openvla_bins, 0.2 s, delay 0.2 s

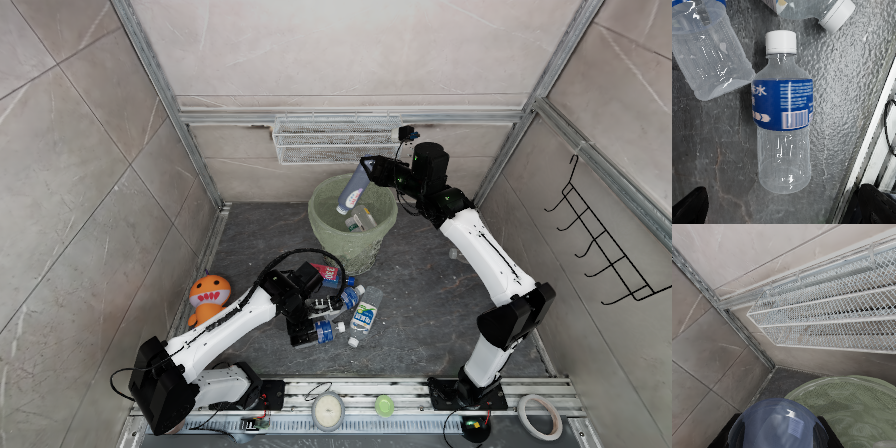R 89 -165 725, -64 -49 59, 71 -6 71, 41. L -81 281 768, 19 60 78, 23 75 -63, 91. Camera 902, 0 -64 -77

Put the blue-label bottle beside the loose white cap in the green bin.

123 145 157 106 146 121 58 137 137 149 133 131 125 253
